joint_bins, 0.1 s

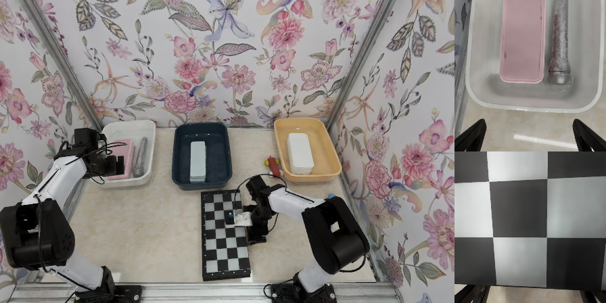R joints 26 93 47 -41 -18 -68, 211 -144 21, -8 31 -95, 100 7 -6, 89. L joints 9 93 74 -42 0 0, 395 369 151, 47 8 -88, 16 -99 0, 92. Camera -138 -58 888, 64 -1 -77, -1 -100 1

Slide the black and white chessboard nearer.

136 133 133 130 129 135 244 127 127 127 127 128 127 255
